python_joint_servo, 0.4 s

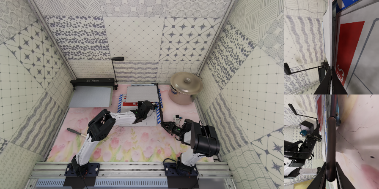R joints -15 93 13 41 -67 47, 275 -216 60, 53 81 -25, -5 -27 -96, 22. L joints -51 131 89 8 -47 64, 455 -63 90, 92 1 -40, -40 -3 -92, 3. Camera -121 -52 888, 64 -1 -77, 0 -100 1
right.servo_j([-0.261, 1.618, 0.230, 0.708, -1.174, 0.818])
right.gripper.move(0.022)
left.servo_j([-0.895, 2.281, 1.560, 0.142, -0.817, 1.117])
left.gripper.move(0.003)

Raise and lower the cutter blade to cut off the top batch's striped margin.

right.servo_j([-0.259, 1.725, 0.187, 0.885, -1.133, 0.789])
right.gripper.move(0.017)
left.gripper.move(0.000)
